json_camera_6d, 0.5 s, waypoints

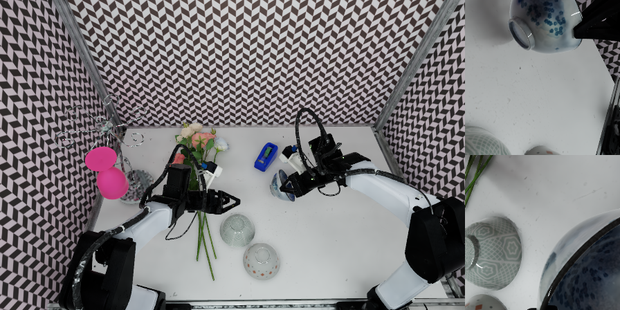R 164 105 851, -63 35 69, 67 -21 71, 2. L -5 140 816, 89 9 45, 46 -8 -89, 65. Camera 873, -1 -62 -78
{"right": {"position": [0.164, 0.105, 0.851], "rotation": [-0.390, -0.915, 0.101, 0.670, -0.207, 0.713], "gripper": 0.002}, "left": {"position": [-0.005, 0.140, 0.816], "rotation": [0.045, -0.993, 0.108, 0.455, -0.076, -0.887], "gripper": 0.065}}

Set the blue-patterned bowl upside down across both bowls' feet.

{"right": {"position": [0.117, 0.095, 0.760], "rotation": [-0.132, -0.989, -0.071, 0.243, -0.102, 0.965], "gripper": 0.000}, "left": {"position": [-0.023, 0.105, 0.775], "rotation": [-0.089, -0.991, -0.097, 0.218, 0.076, -0.973], "gripper": 0.066}}
